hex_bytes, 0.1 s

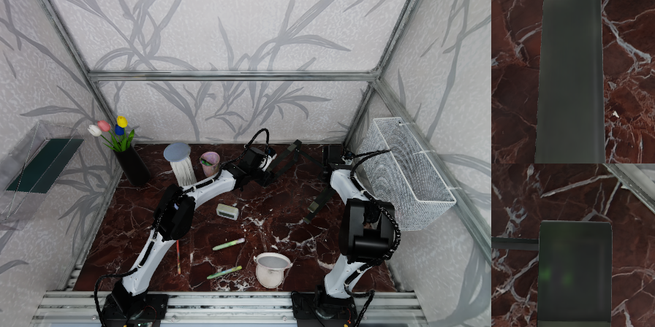R 361 763 538, 44 79 42, 72 -3 -70, 61. L 90 792 603, 53 66 53, 71 0 -71, 62. Camera 885, 0 77 64, 100 0 0

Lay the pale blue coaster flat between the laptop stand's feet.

84881475A8008008005737EA7C97A28707D5846580
